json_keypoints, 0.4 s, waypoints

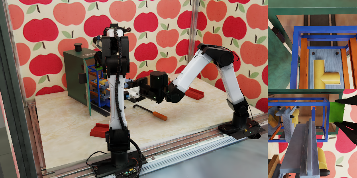R 291 128 186, 95 32 -1, 1 3 100, 14. L 450 215 249, 67 23 -71, 33 -94 0, 46. Camera -699 577 632, 83 -40 -40, -43 -90 0
{"right": {"points": [177.2, 89.2, 188.2, 290.6, 127.5, 169.6, 290.8, 128.5, 203.4]}, "left": {"points": [370.1, 187.1, 334.0, 460.9, 184.2, 249.0, 439.1, 246.4, 249.1]}}

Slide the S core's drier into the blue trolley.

{"right": {"points": [189.4, 96.3, 189.8, 303.0, 135.2, 180.0, 302.9, 135.3, 200.0]}, "left": {"points": [366.5, 186.9, 335.0, 454.2, 190.4, 249.4, 437.8, 237.7, 249.2]}}
